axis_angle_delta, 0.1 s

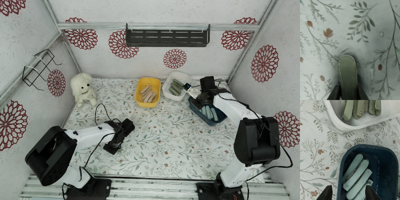R 440 -240 131, 55 8 -83, 64 -68 36, 46. L 199 229 14, 14 31 -94, 92 -40 0, 22. Camera -102 6 792, 63 3 -77, 3 -100 -1

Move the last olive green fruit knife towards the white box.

right position: 0.0 0.0 0.0; rotation: -0.48 -0.20 0.86 0.1; gripper: 4.6
left position: -0.2 -0.1 1.4; rotation: 0.69 0.62 -0.37 0.6; gripper: 0.0
